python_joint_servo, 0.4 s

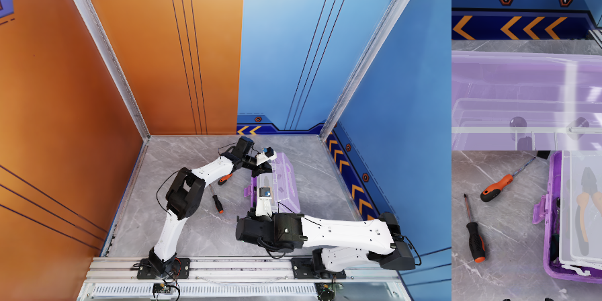R joints 82 77 67 -61 45 77, 155 -51 210, 74 11 -66, 2 -99 -15, 23. L joints -39 126 101 -10 54 27, 357 -152 179, -12 -92 -36, -99 11 5, 0. Camera -126 57 880, 65 0 -76, 0 -100 0
right.servo_j([1.433, 1.351, 1.162, -1.069, 0.790, 1.346])
right.gripper.move(0.023)
left.servo_j([-0.680, 2.204, 1.759, -0.177, 0.938, 0.470])
left.gripper.move(0.000)

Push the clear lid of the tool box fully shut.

right.servo_j([1.488, 1.403, 1.166, -1.324, 0.860, 1.547])
right.gripper.move(0.024)
left.servo_j([-0.588, 2.155, 1.472, 0.171, 1.024, 0.449])
